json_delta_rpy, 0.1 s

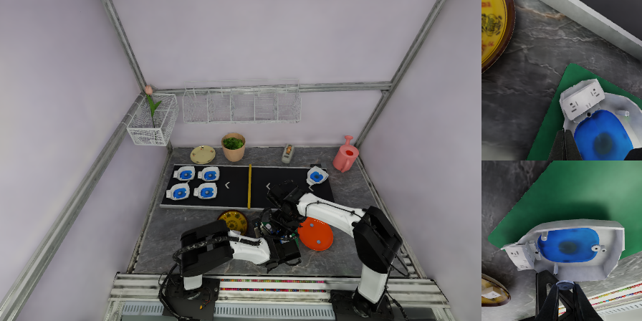R 213 -12 62, -17 20 -96, -66 -75 -5, 14. L 200 31 28, 64 4 -77, 39 -88 28, 3. Camera -100 89 894, 64 8 -76, 9 -100 -3

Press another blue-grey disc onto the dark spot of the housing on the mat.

{"right": {"position": {"x": -0.6, "y": -0.5, "z": -5.7}, "rotation": {"roll": -0.2, "pitch": 0.3, "yaw": 0.0}, "grip": 0.12}, "left": {"grip": 0.00}}
